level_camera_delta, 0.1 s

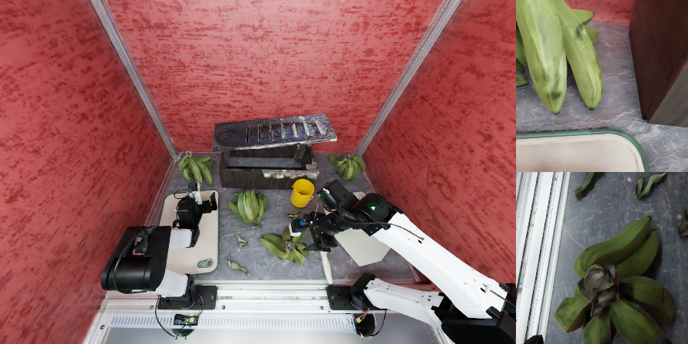R 155 578 195, -53 85 -6, -12 -1 99, 59. L -247 705 435, 1 36 93, 100 -7 2, 90. Camera 797, 1 77 63, 100 -1 0

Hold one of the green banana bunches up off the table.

R479527502502502501499
